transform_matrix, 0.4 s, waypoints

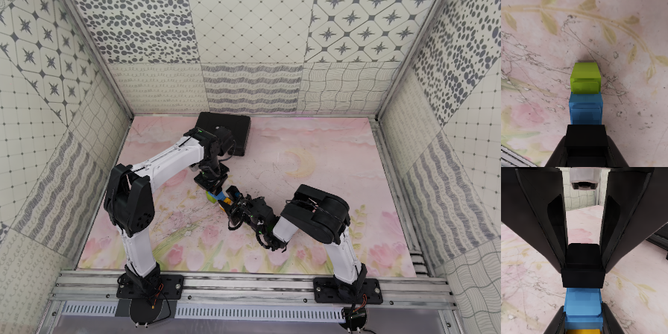R 275 89 68, 60 78 -19, 79 -61 0, 31. L 297 117 107, -2 0 -100, 79 -62 -2, 31. Camera -160 -33 898, 57 3 -82, 2 -100 -2
right matrix: 0.119 0.790 0.601 0.275 0.152 -0.613 0.776 0.089 0.981 -0.001 -0.193 0.068; gripper: 0.031
left matrix: 0.618 0.786 -0.021 0.297 0.786 -0.618 0.003 0.117 -0.011 -0.019 -1.000 0.107; gripper: 0.031

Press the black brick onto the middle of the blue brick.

right matrix: 0.119 0.790 0.601 0.275 0.151 -0.613 0.776 0.089 0.981 -0.002 -0.193 0.069; gripper: 0.000
left matrix: 0.619 0.785 -0.015 0.296 0.786 -0.619 0.002 0.115 -0.008 -0.013 -1.000 0.103; gripper: 0.000
